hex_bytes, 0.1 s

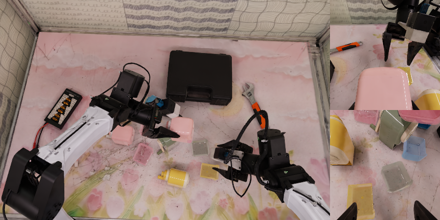R 170 817 149, -67 69 28, 26 -13 96, 68. L 36 734 226, 90 38 -21, -20 -8 -98, 54. Camera 911, 0 94 35, 100 0 0

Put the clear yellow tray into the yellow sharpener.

8017F480480C8007F747882376A82488B81A7C8DD0
